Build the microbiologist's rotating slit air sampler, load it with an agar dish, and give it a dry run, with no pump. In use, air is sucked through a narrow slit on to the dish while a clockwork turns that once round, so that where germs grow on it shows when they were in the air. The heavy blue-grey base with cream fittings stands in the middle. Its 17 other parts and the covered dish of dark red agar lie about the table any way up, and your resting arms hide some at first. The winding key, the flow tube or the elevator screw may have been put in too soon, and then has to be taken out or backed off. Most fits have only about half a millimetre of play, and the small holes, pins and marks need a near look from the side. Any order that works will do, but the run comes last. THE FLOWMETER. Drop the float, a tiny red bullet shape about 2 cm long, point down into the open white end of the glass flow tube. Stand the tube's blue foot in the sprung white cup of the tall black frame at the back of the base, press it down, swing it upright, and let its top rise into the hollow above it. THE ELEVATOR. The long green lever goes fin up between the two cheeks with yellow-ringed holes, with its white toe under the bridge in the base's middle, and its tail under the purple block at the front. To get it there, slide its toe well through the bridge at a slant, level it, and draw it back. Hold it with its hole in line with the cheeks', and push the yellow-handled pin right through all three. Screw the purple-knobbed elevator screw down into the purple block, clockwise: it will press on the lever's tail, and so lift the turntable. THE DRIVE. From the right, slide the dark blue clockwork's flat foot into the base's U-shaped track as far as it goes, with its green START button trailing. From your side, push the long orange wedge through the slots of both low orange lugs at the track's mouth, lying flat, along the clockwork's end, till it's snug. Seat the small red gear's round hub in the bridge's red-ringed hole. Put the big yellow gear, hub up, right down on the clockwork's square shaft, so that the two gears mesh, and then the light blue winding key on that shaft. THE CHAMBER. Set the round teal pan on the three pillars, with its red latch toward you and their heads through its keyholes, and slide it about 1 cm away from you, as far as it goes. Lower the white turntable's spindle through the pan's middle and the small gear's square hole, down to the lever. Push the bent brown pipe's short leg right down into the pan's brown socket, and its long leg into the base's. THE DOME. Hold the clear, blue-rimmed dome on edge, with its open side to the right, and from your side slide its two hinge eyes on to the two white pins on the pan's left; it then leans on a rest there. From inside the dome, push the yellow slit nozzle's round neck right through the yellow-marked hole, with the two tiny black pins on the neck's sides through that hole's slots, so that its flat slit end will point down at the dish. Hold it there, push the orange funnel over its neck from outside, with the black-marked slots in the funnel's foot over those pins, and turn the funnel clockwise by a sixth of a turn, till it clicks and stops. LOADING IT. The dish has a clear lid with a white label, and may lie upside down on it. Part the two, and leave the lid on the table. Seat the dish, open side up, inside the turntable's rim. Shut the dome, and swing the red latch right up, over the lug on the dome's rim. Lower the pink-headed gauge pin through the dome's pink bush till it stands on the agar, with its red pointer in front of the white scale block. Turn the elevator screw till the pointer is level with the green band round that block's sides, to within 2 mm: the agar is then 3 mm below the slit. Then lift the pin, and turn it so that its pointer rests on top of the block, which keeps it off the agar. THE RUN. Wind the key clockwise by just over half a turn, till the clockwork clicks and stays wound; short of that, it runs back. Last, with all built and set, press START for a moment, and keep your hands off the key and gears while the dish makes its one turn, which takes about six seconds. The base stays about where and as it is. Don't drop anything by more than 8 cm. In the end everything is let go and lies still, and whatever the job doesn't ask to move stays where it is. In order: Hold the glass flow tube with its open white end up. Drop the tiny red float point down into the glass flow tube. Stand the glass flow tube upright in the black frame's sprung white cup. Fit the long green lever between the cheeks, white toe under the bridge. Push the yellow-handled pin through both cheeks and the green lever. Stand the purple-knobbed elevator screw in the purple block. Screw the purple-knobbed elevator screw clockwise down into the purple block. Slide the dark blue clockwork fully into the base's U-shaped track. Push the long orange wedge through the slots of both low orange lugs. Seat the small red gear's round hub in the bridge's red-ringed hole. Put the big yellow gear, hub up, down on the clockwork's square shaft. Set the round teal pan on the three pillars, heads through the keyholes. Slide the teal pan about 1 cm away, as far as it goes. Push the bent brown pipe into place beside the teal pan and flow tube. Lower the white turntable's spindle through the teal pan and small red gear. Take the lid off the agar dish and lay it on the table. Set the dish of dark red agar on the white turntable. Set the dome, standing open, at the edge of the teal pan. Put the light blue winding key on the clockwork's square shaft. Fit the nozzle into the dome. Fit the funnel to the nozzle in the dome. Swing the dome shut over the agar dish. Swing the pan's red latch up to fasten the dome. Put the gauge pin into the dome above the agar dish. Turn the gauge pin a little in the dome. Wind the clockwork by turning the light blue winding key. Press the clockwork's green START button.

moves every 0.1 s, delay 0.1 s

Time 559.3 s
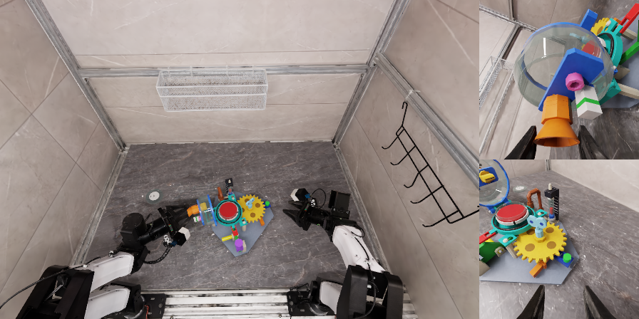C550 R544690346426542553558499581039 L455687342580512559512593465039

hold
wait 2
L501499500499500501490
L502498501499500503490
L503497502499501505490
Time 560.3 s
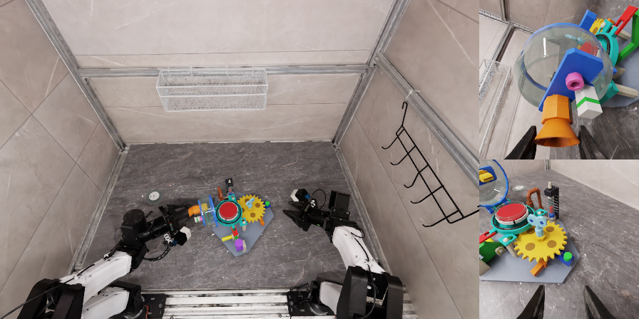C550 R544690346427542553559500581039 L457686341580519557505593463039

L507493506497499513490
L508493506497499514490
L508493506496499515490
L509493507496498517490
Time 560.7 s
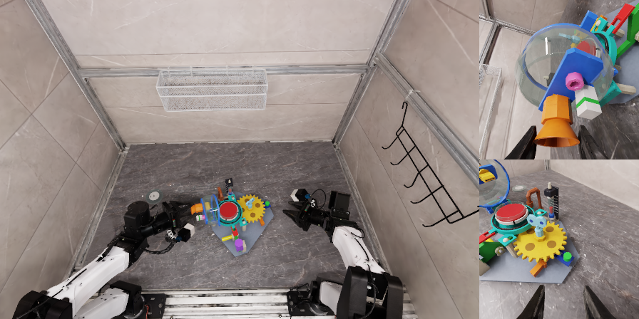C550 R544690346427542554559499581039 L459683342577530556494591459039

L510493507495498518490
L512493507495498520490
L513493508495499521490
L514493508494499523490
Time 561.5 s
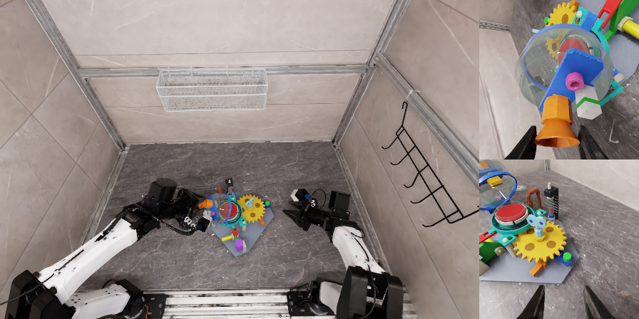C550 R544690346427542554559499581039 L468679345556567549457574448039

L516499509494498525490
L516500508494498524490
L515501508494498524490
L514502508494498523490
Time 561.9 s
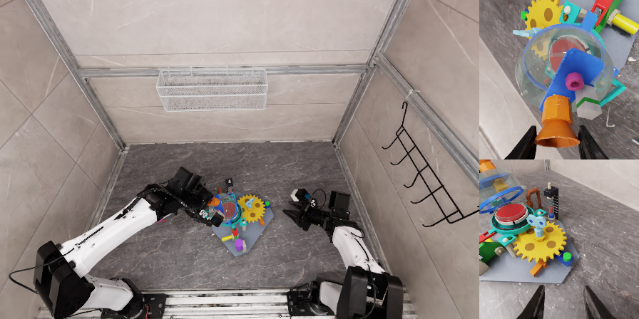C550 R544690346427542554559499581039 L474679347537583542440556443039

L513503508495497523490
L512504507495497522490
L511504507496497521490
L510505507496497520490
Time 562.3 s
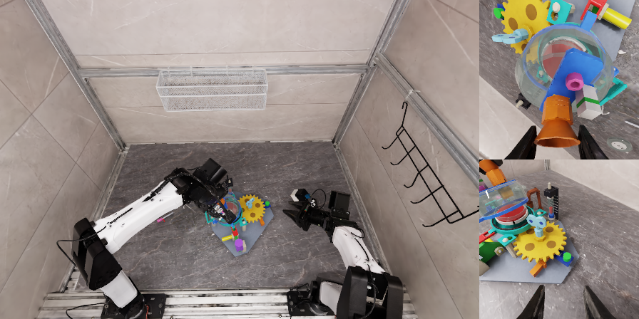C550 R544690346427542554559499581039 L480680349516592536428536440039

L509505506496497519490
L504503505498497513490
L503502504499497512490
L503502504499498511490
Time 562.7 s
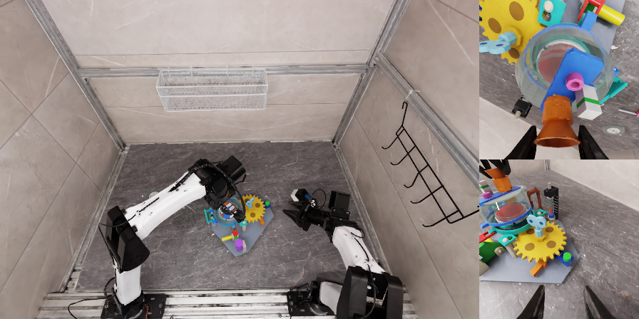C550 R544690346427542554559499581039 L483681350500595531423520439039

L504503506499498511490
L504503505500498511490
L504505505499498512490
L505505505500498510490
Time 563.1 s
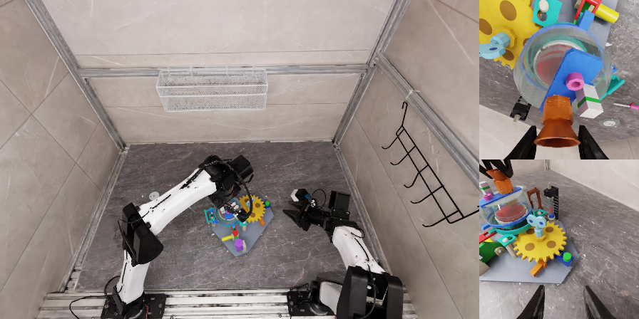C550 R544690346427542554559499581039 L485682350490596528422510438039

L504505505500498508490
L503505504501499507490
L503504505501499505490
L503504504502500504490
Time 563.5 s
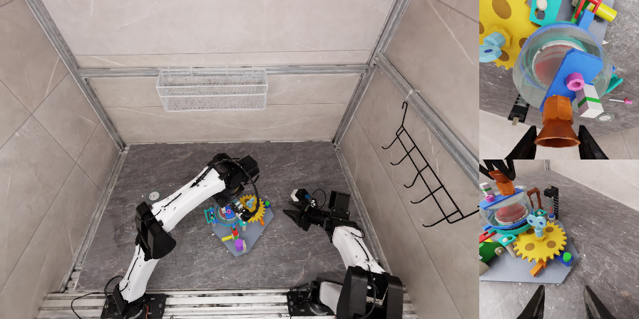C550 R544690346427542554559499581039 L485682351483595526423504437039

L503504504502500503490
L503504505502501503490
L503504505502501502490
L503504504
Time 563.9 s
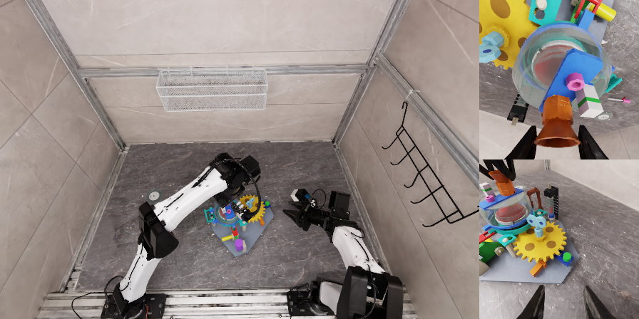C550 R544690346427542554559499581039 L486682351482595525423503436039

L503504504
L503504504
L500502501503501496490
L497499497505502491490
L494498497506501488490
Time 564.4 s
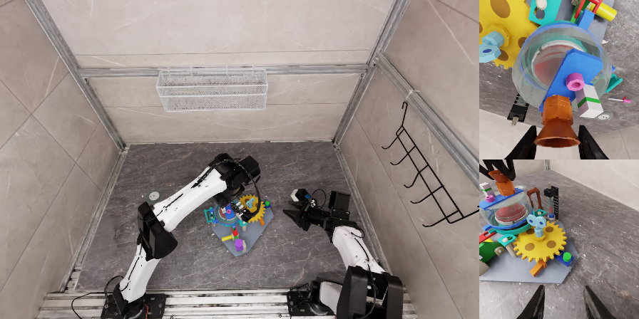C550 R544690346427542554559499581039 L485682350484595527423505436039

L494496498505501487490
L494494499504501487490
L491492502504500486490
L490492505505500486490
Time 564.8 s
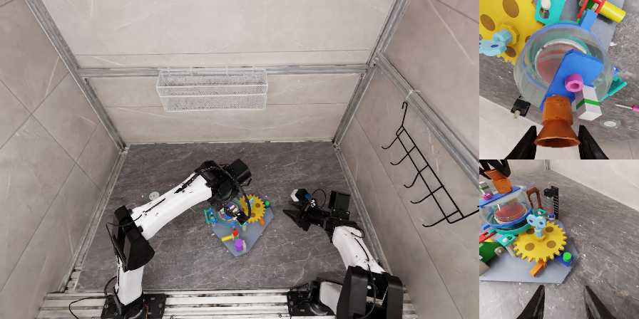C550 R544690346427542554559499581039 L483681349495594534424519438039

L489491508507499486490
L488490510508499487490
L488489513509498488490
L491490514508498491490
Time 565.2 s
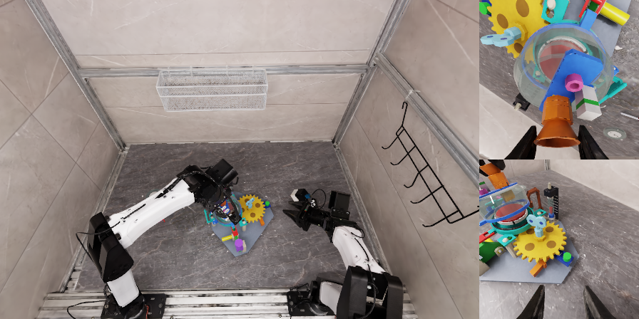C550 R544690346427542554559499581039 L480680349509593537427531439039

L495492516507498498490
L498493517505497503490
L498493517505497504490
L500494517505497506490
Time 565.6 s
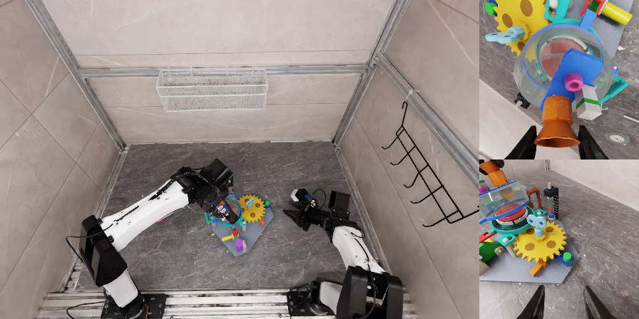C550 R544690346427542554559499581039 L480680349512592537427534440039

L500495515504497508490
L502496513503497509490
L502497512502497510490
L500496511503497507490
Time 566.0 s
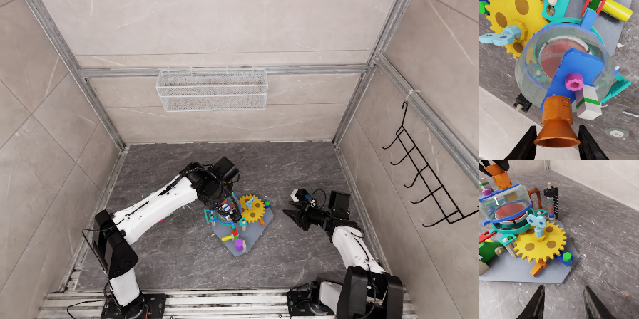C550 R544690346427542554559499581039 L481681350505594535425527440039

L498495510504496504490
L497494510505496502490
L497493510506496501490
L497493511506497501490
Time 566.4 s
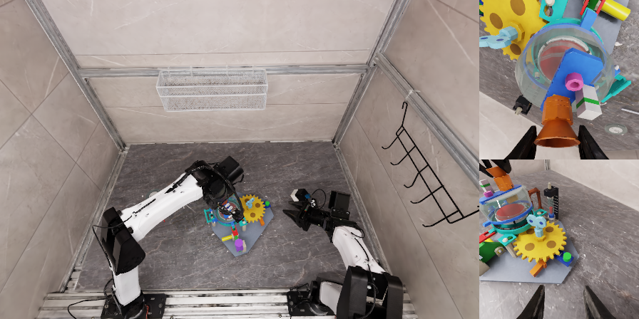C550 R544690346427542554559499581039 L482681351502594534424523440039

L497493511506497501490
L497493510505497501490
L497494509505497501490
L498494509505498501490
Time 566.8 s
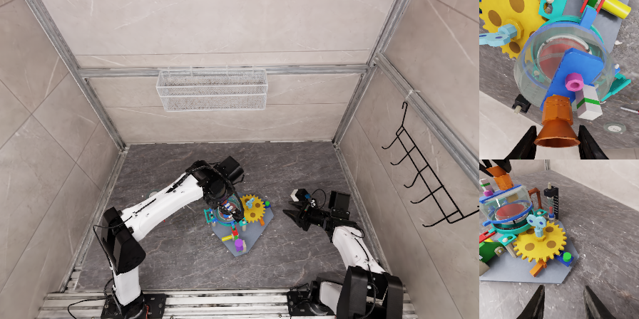C550 R544690346427542554559499581039 L482681351501594534424523439039

L498495508505498500490
L498495508504498500490
L498495508504498500490
L499495508504499500490
L499495508504499500490
L501497509503499503490
L503498509502499505490
